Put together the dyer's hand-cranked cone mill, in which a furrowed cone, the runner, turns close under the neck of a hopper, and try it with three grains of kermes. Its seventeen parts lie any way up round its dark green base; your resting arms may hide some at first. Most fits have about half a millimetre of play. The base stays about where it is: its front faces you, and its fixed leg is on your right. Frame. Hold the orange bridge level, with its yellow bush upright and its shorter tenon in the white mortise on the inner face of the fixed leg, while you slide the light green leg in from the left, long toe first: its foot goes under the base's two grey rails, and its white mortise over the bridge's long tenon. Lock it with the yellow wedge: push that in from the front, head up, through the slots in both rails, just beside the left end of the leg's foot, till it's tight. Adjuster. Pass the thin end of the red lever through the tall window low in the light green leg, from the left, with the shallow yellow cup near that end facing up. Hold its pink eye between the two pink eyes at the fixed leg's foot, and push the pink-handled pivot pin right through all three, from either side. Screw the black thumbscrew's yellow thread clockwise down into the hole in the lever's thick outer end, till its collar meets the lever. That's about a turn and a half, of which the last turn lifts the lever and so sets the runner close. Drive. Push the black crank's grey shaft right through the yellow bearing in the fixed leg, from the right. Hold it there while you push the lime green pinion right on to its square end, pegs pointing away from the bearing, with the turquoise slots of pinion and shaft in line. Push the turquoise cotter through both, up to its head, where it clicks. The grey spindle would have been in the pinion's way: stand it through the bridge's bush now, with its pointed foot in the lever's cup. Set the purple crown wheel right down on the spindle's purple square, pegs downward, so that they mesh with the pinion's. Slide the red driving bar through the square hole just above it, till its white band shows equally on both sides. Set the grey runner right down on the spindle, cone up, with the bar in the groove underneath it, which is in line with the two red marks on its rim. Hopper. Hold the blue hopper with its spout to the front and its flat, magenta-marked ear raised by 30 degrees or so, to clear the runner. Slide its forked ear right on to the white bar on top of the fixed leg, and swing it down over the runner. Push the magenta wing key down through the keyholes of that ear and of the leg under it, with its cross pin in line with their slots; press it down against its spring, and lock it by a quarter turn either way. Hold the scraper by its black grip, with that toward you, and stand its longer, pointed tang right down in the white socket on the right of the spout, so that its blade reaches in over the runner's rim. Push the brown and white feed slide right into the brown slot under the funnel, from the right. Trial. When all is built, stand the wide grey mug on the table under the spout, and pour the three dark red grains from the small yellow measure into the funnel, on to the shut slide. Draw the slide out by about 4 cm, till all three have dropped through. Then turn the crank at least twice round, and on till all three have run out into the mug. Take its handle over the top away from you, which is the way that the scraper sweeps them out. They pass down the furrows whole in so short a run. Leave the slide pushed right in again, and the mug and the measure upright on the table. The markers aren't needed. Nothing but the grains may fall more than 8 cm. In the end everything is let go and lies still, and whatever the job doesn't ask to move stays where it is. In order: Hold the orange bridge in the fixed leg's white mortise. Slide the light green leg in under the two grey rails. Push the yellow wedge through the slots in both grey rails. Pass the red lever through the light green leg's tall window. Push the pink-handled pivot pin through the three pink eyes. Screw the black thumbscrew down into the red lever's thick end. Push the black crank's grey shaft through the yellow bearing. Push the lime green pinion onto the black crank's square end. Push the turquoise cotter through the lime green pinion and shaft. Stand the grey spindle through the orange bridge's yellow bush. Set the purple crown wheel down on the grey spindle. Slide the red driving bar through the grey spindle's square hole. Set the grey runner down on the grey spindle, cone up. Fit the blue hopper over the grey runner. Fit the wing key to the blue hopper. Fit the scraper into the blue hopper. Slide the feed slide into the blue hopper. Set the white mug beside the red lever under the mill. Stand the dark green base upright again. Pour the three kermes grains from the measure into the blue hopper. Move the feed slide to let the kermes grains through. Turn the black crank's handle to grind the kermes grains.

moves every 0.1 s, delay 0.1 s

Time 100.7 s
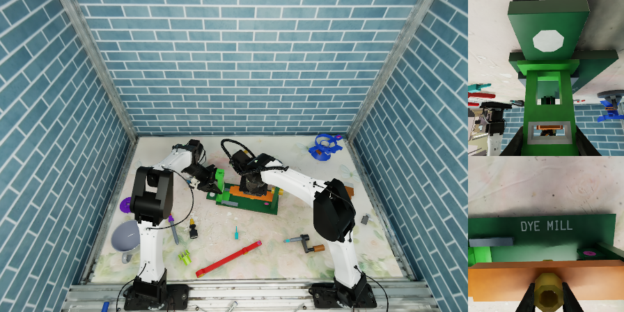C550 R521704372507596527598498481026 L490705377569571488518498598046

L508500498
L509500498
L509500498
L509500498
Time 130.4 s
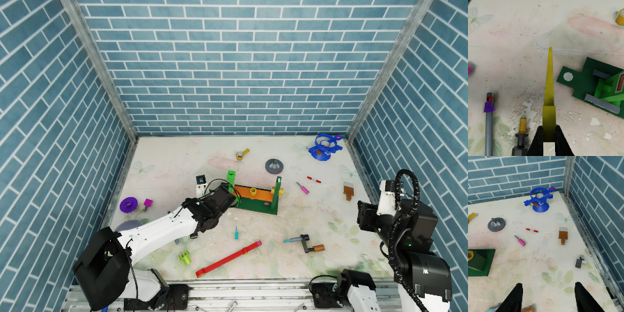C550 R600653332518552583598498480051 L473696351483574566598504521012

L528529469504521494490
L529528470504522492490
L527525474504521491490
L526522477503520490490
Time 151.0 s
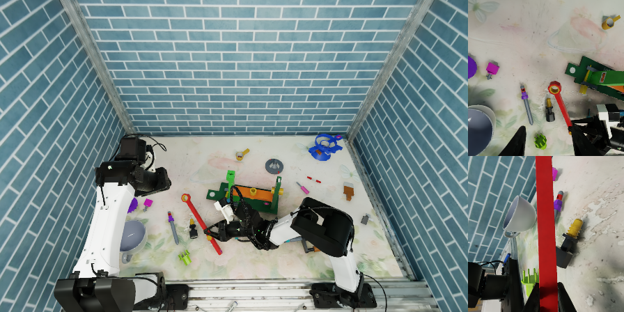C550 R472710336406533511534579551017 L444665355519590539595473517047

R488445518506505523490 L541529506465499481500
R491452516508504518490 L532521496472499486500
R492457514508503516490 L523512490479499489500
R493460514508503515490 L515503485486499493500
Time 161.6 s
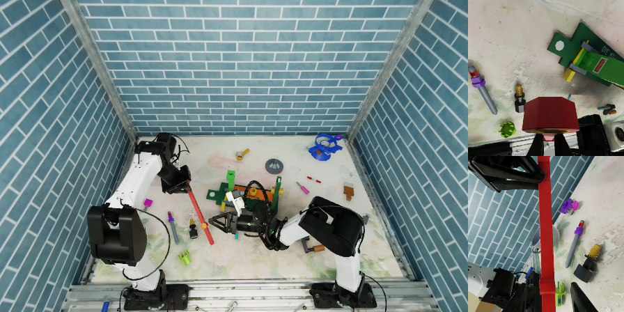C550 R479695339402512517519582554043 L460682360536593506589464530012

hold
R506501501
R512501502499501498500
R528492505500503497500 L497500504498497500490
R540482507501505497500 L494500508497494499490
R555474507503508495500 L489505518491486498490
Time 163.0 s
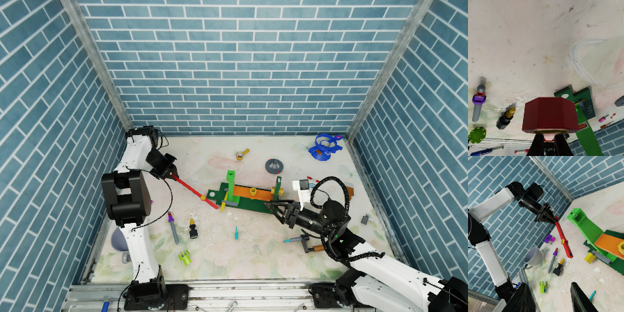C550 R530668342415509552544568559043 L442696384541591499553477582012

R567497514495526474500 L491549509474467491490
R571492504495527473500 L508541501479476492490
R575495497493528471500 L518532499485483493490
R579504492490531469500 L520519499491489495490
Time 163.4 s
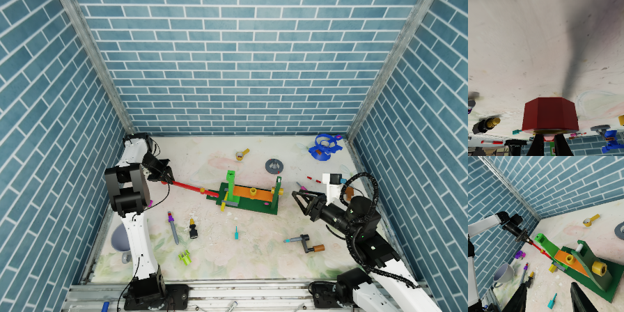C550 R552658346437518576570554546043 L436710388547588494526493596012

R581508490488533467500 L520514496493493495490
R582514485484534465500 L515510496494495496490
R583513479482535464500 L510507496495496496490
R576511471481532466500 L508505496495496496490
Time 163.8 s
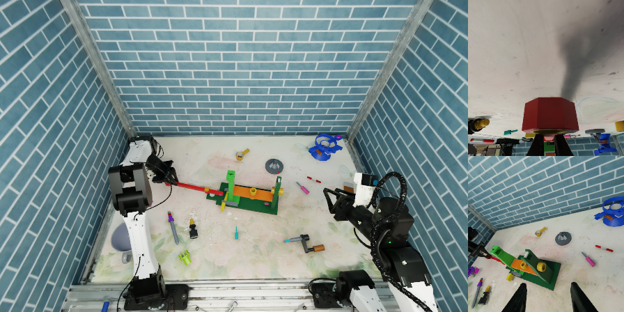C550 R577652343474532591593532515043 L440713388548588494521495598012

R569510466480529468500 L508505495495497496490
R552512469481521476500 L508505494495497496490
R538512474483515482500 L508505494495497496490
R521511482487508489500 L507505494495498496490
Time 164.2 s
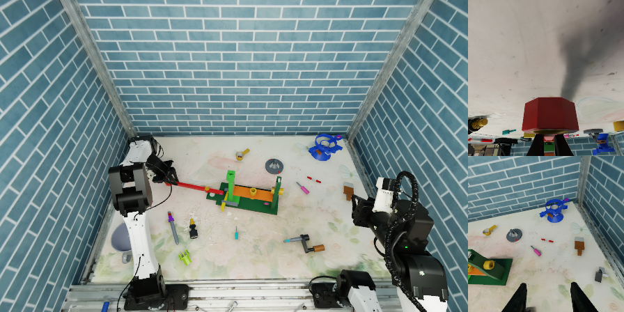C550 R596652336510545589599507485043 L440713389548587494520496598012

R510509489490504493500 L505504496496499497490
R505505493493502496500 L504504497497500498490
R504502495495502497500 L502505496497500499490
R503501496496501498500 L501504497
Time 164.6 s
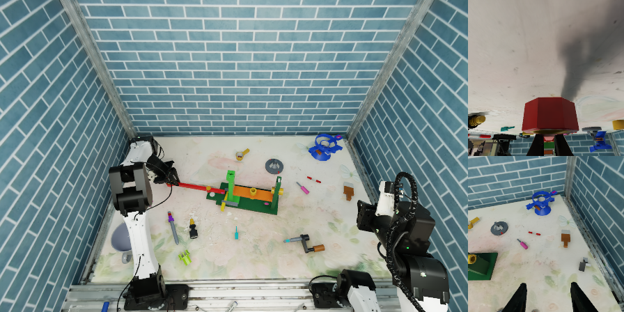C550 R600654333517549585598500480043 L441713388551586493518497598012

R502500497496501498500 L500502497
R502500498497501499500 L500501498
R501502500497500499500
R501504501
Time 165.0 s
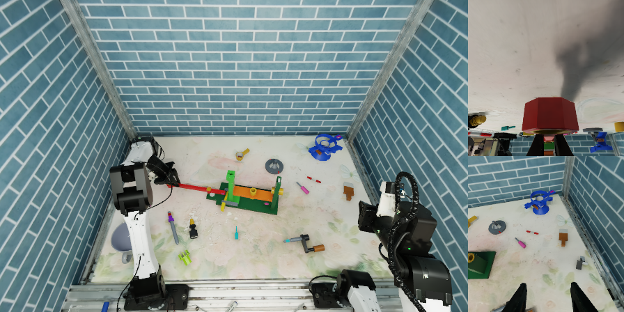C550 R600653332519550584598498480043 L442714387551586492518499598012

R501503501
hold
hold
hold
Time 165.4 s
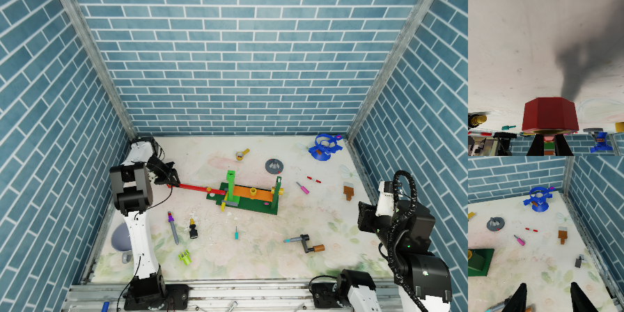C550 R600654332519552583598497480043 L442714387551586491518499598012

hold
hold
hold
hold
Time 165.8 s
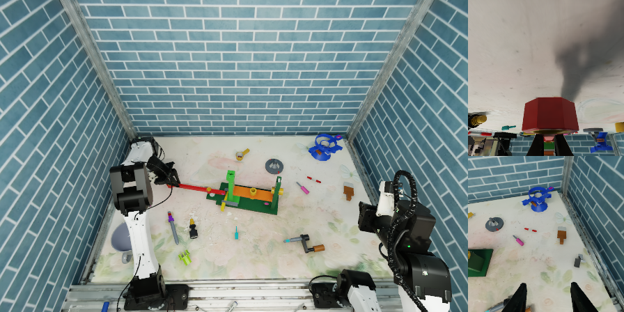C550 R601654332519552583598497479043 L442714387551586491518499598012

R498499500
R498499500 L503500500
L506500499
L514500497
L520500496
L525498496
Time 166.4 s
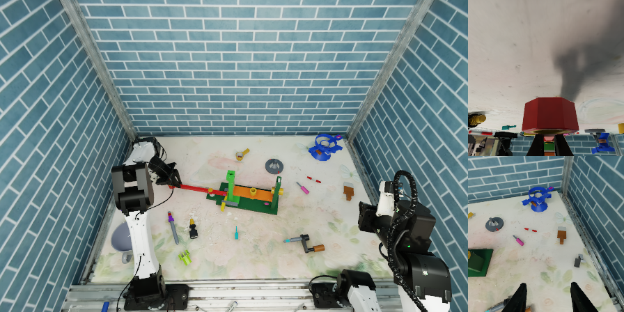C550 R601654332519552583598497479043 L444715386551585489519501598012

L526493500504499501490
L529488500505499500490
L533486500505500500490
L529487499505500500490
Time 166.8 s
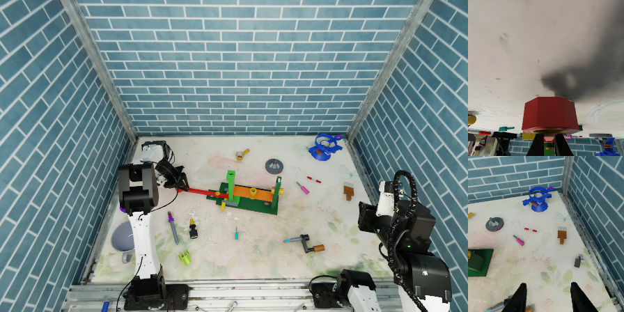C550 R601654332519552583598497480043 L452718384550585487519504598012

L526487499505499500490
L525487498505499500490
L526488499505499500490
L527488499505499499490
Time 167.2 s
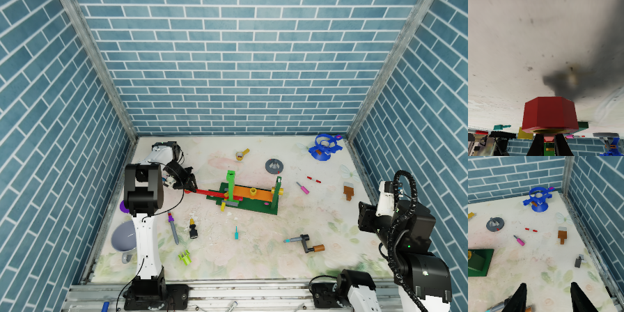C550 R600654332519552583598497480043 L461717382550586487519504598012

L528489497504499499490
L531489495503500499490
L530489495504500499490
L526489496504500499490
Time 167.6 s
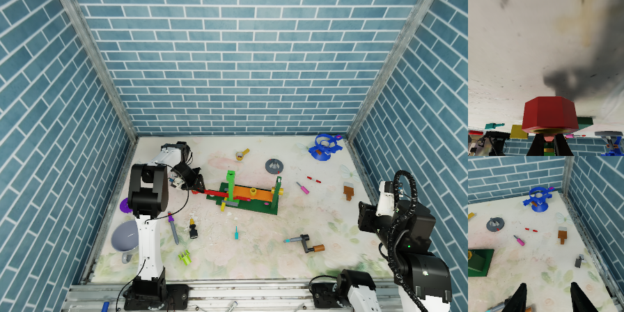C550 R600654332519552583598497480043 L470717381550586487520503598012

L521489499505498500490
L517490501505498500490
L511490503505498500490
L508490504505499500490
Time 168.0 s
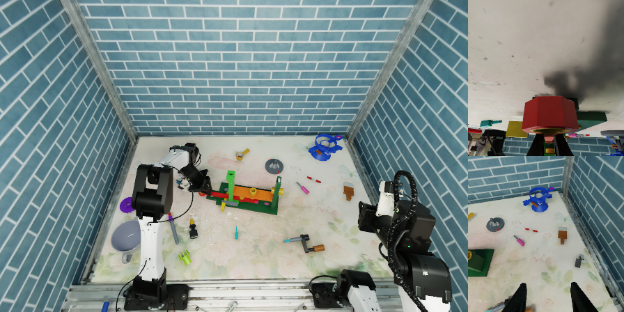C550 R600654332519552583598497480043 L477717379550585487520504598012

L507490504506499500490
L508491504506499500490
L509491504506499500490
L508491504506500500490
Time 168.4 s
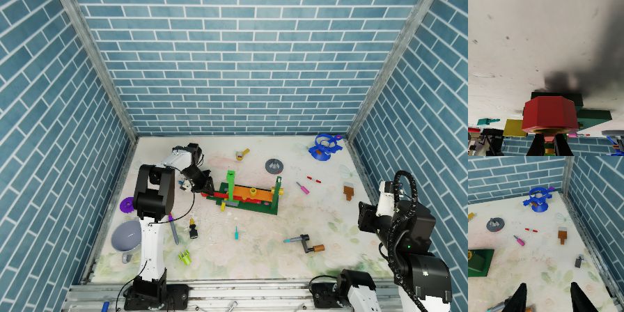C550 R600654332519552583598497480043 L480717378551585486519504598012

L507491504506500500490
L506492504506499500490
L503492505506499500490
L502492505506499500490
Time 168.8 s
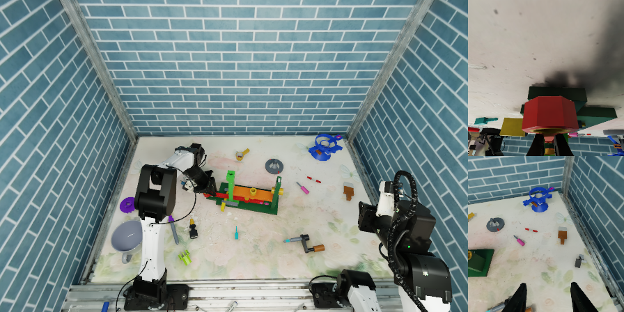C550 R600654332519552583598497480043 L482717378551585486519504598012

L501492506506500500490
L501492506506500500490
L501492505506500500490
L501492506506500500490
L501492506505500500490
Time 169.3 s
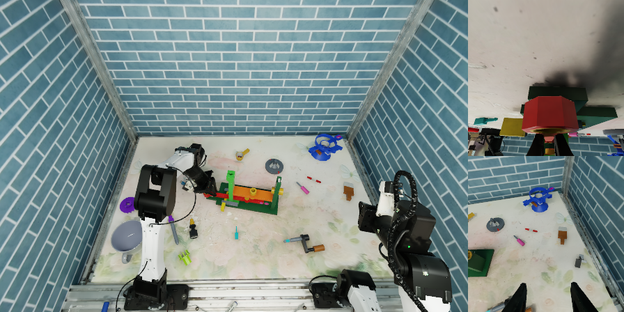C550 R600654332519552583598497480043 L482717378551585487519504598012

L501492506505500500490
L501493505504499500490
L501495503
L500498501
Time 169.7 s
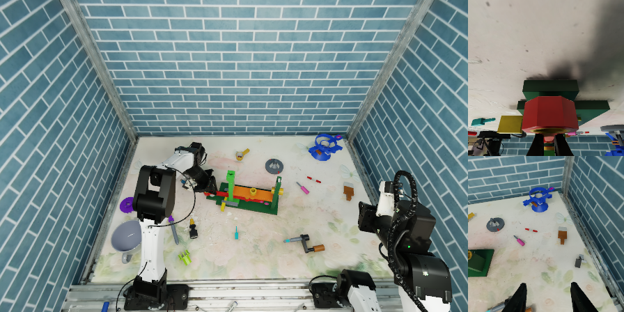C550 R600654332519552583598497480043 L482715379550586491519499598012

hold
L498502499
hold
hold
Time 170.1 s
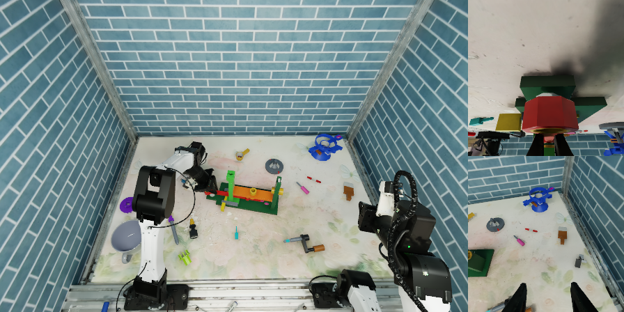C550 R600654332519552583598497480044 L483715379551586492519498598012

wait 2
L501501499
L502501498499500501490
L504501498
L506501498
L508501497
L510501497
L508501499
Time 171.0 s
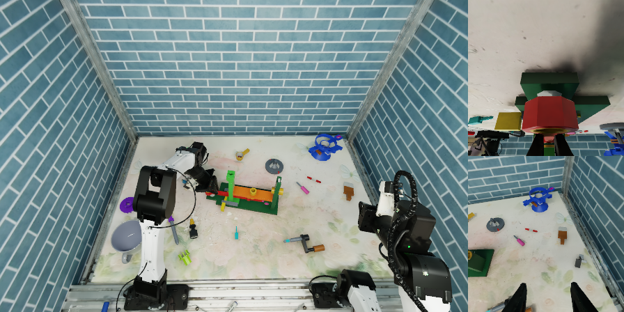C550 R600654332519552583598497480044 L484715379551586491518499598012

L508500499
L508500498
L508500499
L506500499
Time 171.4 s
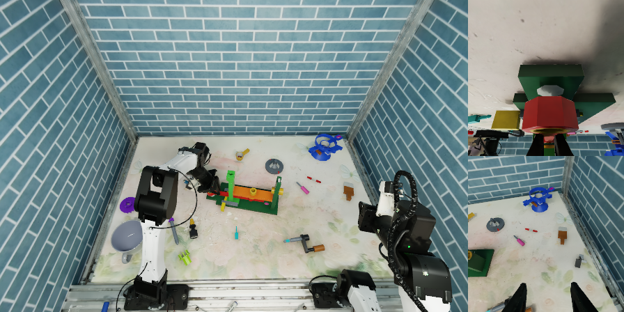C550 R600654332519552583598497480044 L486715378550586491518500598012

L503500500
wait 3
R499505510499498501500
R497509519498496501500
R496517537497491501500
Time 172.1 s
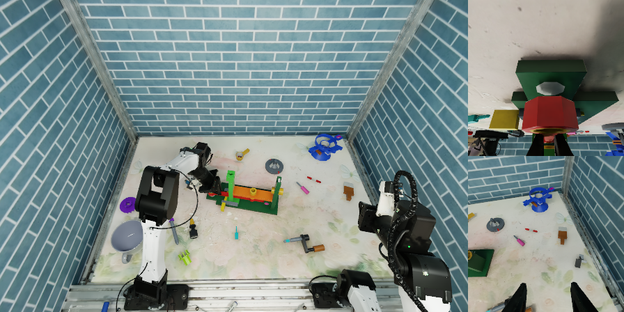C550 R600654332519552583598497480044 L487715378550586491518500598012

R494526553495486501500
R492537566495481500500
R491540571498478499500
R489544570502475499500
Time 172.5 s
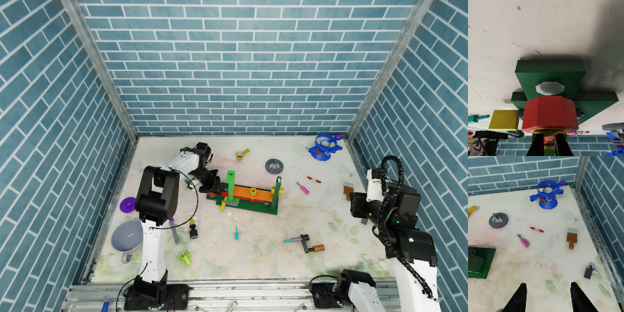C550 R599662347509559580600498491044 L487715378550586491518500598012

R489546567505474499500
R488548557507473500500
R487548549509473500500
R487543537511475501500
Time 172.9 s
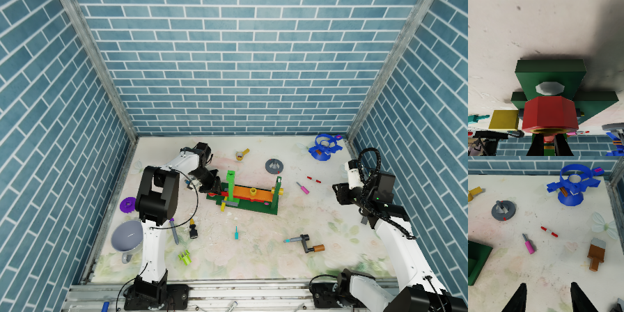C550 R597680365493564577599499510044 L487715378550586491518500598012

R487541528511477501500
R487537518510479501500
R487535512509481501500
R487532506508483502500
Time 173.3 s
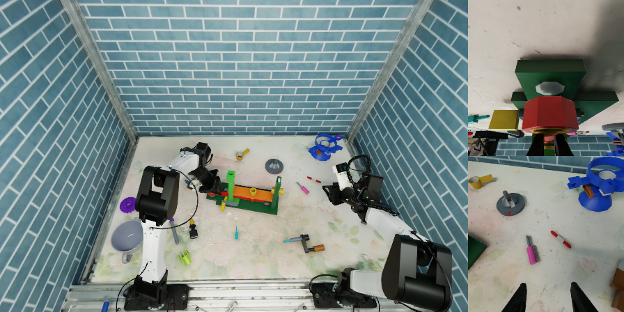C550 R594696375475560576595500532044 L487715378550586491518500598012

R488531501507484502500
R488530497506486503500
R489529494506486503500
R488528491505487503500
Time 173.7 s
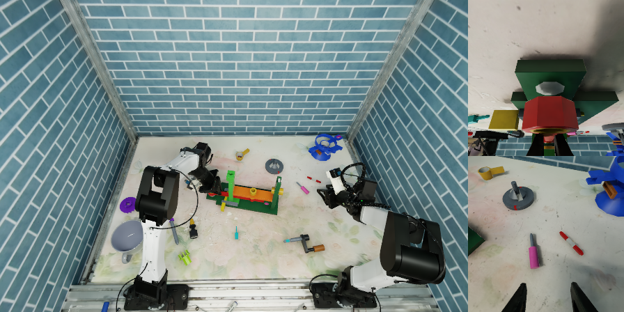C550 R592705378466556575591499542044 L487715378550586491518500598012

R489526490505488503500
R489522489505489502500
R490521488504489502500
R492515489503491502500
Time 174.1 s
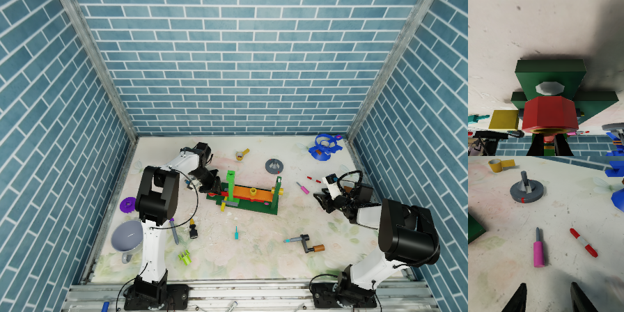C550 R590712378458552574586498550044 L487715378550586491518500598012

R494512490502493502500
R495509489501495503500
R495510488499496503500
R495511487497497504500
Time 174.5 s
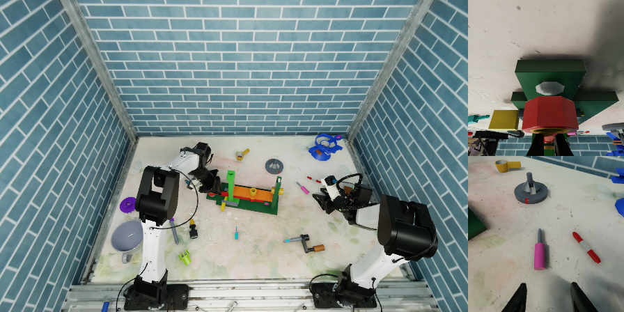C550 R589713378455549575583493555044 L487715378550586491518500598012

R495512486497497504500
R496511488496498503500
R497507492498498502500
R498502497
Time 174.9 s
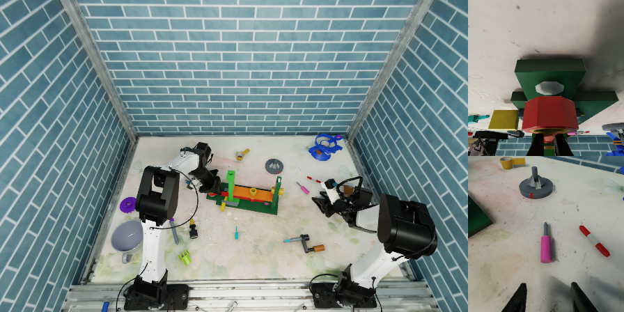C550 R588716375452549573583496556044 L487715378550586491518500598012

R499501498
hold
hold
hold
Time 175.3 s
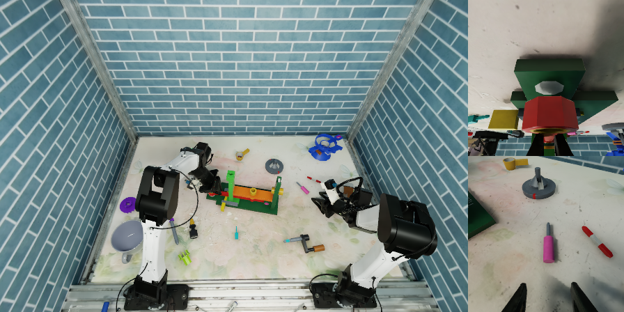C550 R588716375451548572582497557044 L487715378550586491518500598012

R498503502
R496505504
R492509510498501499500
R490510516
R488510523500502498500
R491508529502503497500
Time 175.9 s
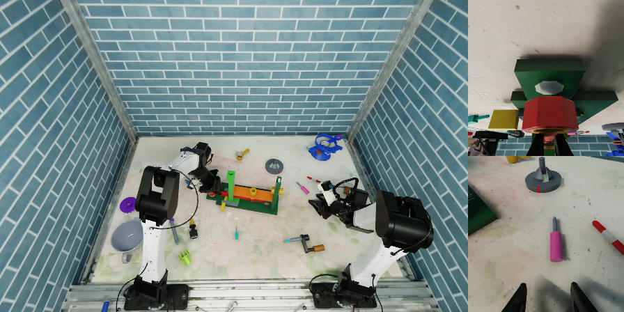C550 R584720375449551569581500559044 L487715378550586491518500598012

R496503530504504497500
R498499527504505497500
R500499520503505498500
R501499516502505498500
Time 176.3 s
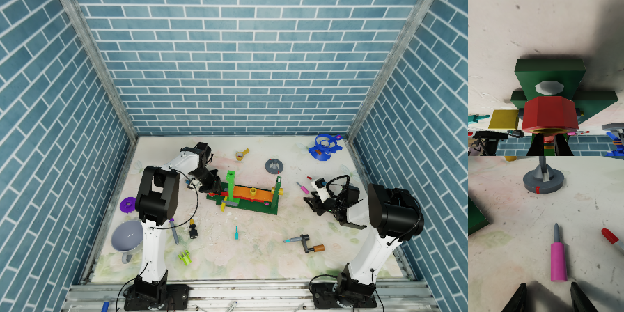C550 R581723380449550570580499559044 L487715378550586491518500598012

R502499513501504498500
R503499511500504498500
R503499510500504498500
R502499510500503498500
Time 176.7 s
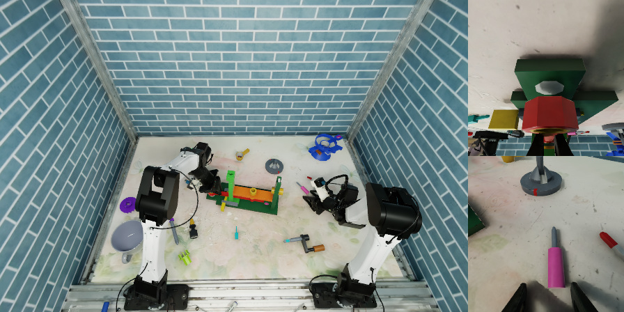C550 R581723382450550571581498559044 L487715378550586491518500598012

R502499509500503498500
R502499508500503499500
R501500504
R500500502
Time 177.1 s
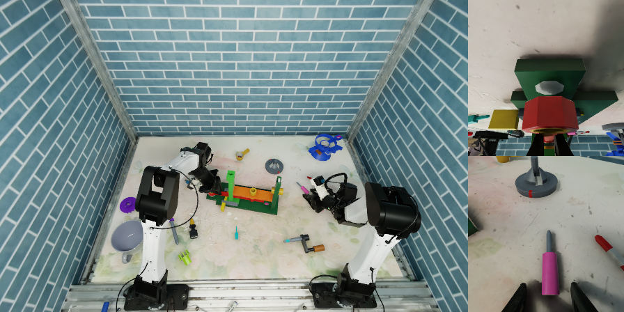C550 R582723384453550572582497557044 L487715378550586491518500598012

hold
hold
hold
R500500500501499500460
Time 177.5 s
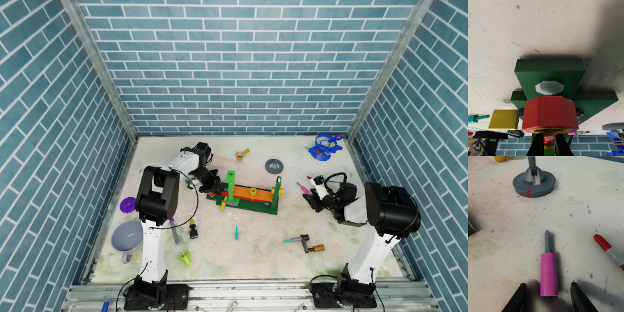C550 R582723384453551572583497556044 L487715378550586491518500598012

R500500500501499500460
R500500500501499499477
R500500500500499499486
R500500500500500500486
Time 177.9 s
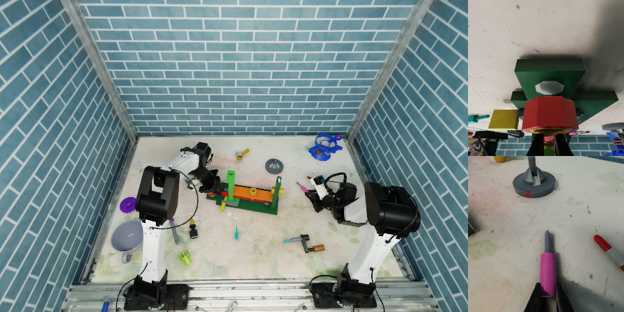C550 R582723384453551572583497556015 L487715378550586491518500598012

R500500500500500500486
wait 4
R500495499
R500490499
R500479501
R500468503501500499490
R499453516506502497490
R498444526509504496490
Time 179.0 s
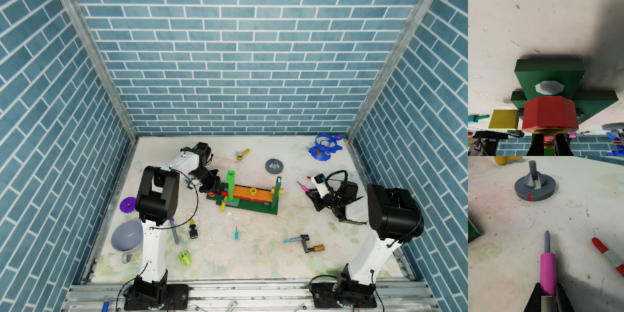C550 R582719384453551572583497556015 L487715378550586491518500598012

R494437537513507496490
R493432543515511497490
R492424545518514499490
R492417545520515500490
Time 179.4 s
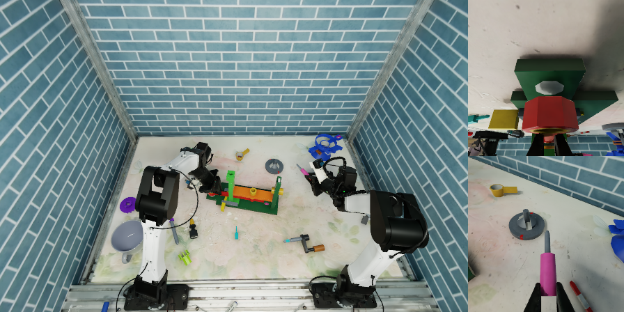C550 R578701396458543580584485552015 L487715378550586491518500598012

R492410540522516503490
R491403536523517506490
R490398529525517509490
R490392524526516511490
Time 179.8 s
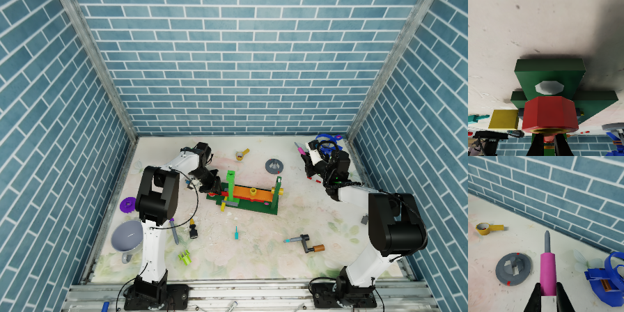C550 R573681408467529590589478540015 L487715378550586491518500598012

R491387516528516513490
R491382509528515516490
R490385499527514519490
R489388492525513521490
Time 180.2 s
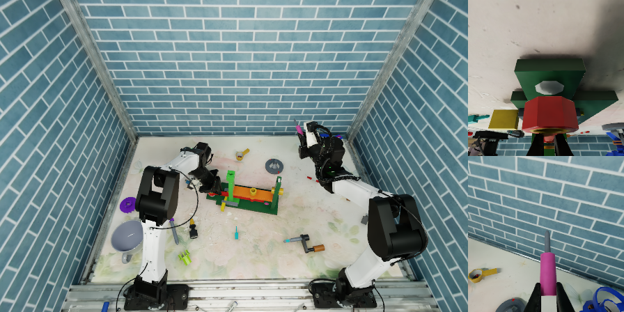C550 R567661414475512596594479527015 L487715378550586491518500598012

R483410480515510524490
R477429471507506527490
R469460457494503529490
R465485449484500529490
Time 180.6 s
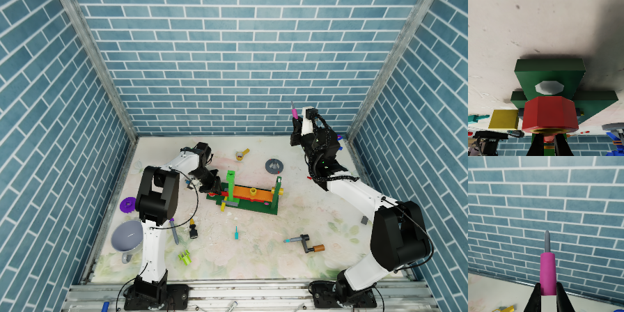C550 R555638410480496598598495520015 L487715378550586491518500598012

R466505441476500528490
R470520435471501526490
R479531430469503523490
R486539426467505520490
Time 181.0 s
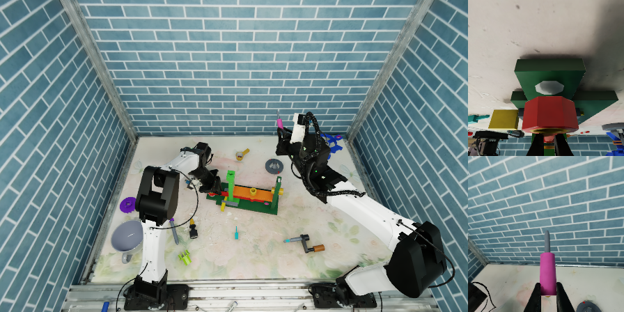C550 R541636395474508596595520524015 L487715378550586491518500598012

R497542424468508517490
R505541422469509514490
R517540421471512511490
R526539421473513508490
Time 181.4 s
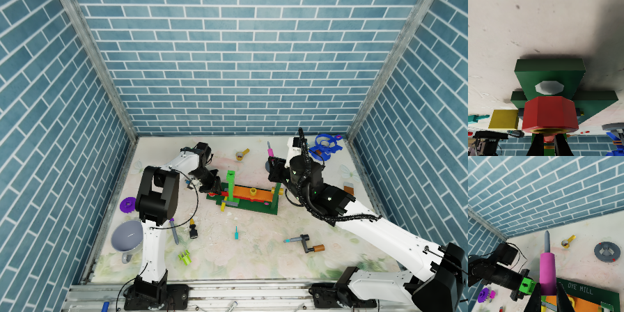C550 R531648368469535588589544514015 L487715378550586491518500598012

R538539423476515505490
R547539426478516502490
R559538432482518499490
R567536438485519497490
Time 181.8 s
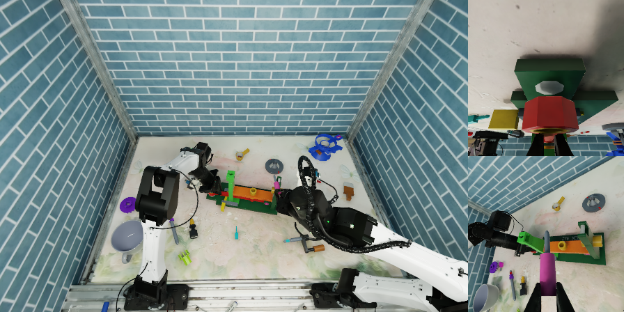C550 R535656345469552580586551500015 L487715378550586491518500598012

R568534452491519494490
R566532464495518491490
R542531485501516487490
R519529501506514484490
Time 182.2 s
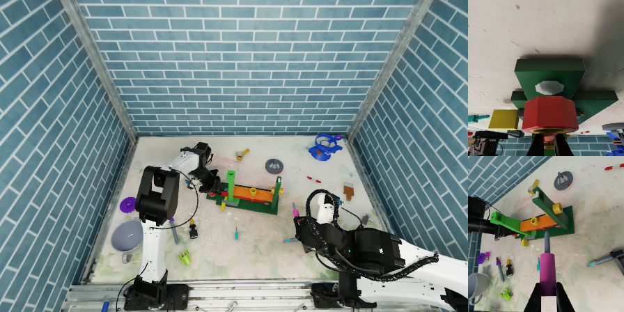C550 R549666324477564574586548485015 L487715378550586491518500598012

R492533517509512481490
R472540526511509480490
R463546531512505481490
R460549534513503484490
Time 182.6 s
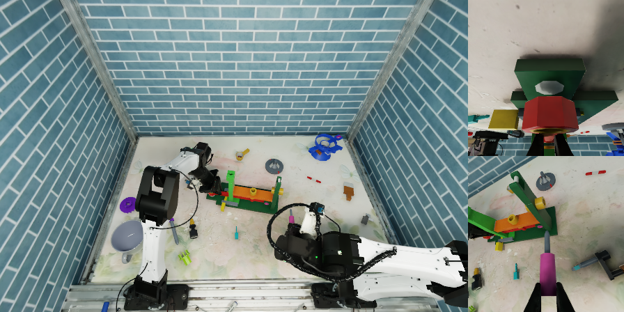C550 R545680326498565576594528479015 L487715378550586491518500598012

R468552534513502485490
R473555534513502485490
R483557532512501485490
R490555530512501485490
